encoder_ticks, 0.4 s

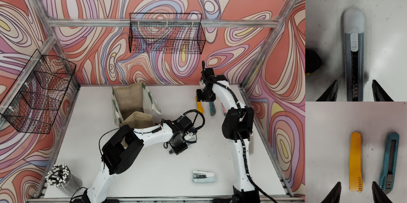R joints 7 145 137 -65 2 7, 556 -242 73, 30 0 -95, 0 -100 0, 50. L joints -52 124 90 -39 3 9, 278 -79 25, 13 -26 -96, -88 -48 1, 53. Camera -117 60 888, 63 0 -77, 0 -100 0
2131,3697,3612,1305,2075,2124,50,1453,3455,3068,1606,2086,2147,53

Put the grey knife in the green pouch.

2133,3658,3597,1302,2079,2124,51,1449,3482,3085,1615,2075,2139,54
